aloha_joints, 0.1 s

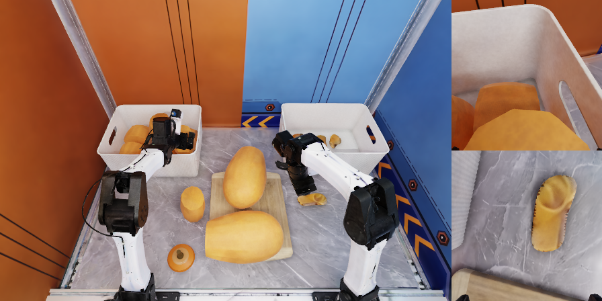R joints 25 112 96 -74 21 101, 363 -208 121, 17 -32 -93, -97 -23 -9, 85. L joints -3 117 85 1 10 5, 580 240 152, 84 -22 -49, -25 -97 0, 93. Camera -129 57 873, 65 1 -76, 0 -100 -1
[-0.055, 2.038, 1.485, 0.015, 0.170, 0.090, 0.99, 0.428, 1.949, 1.683, -1.296, 0.364, 1.770, 0.91]

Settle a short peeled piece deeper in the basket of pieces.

[-0.055, 2.038, 1.485, 0.015, 0.170, 0.090, 1.00, 0.377, 1.980, 1.633, -1.294, 0.334, 1.806, 0.90]
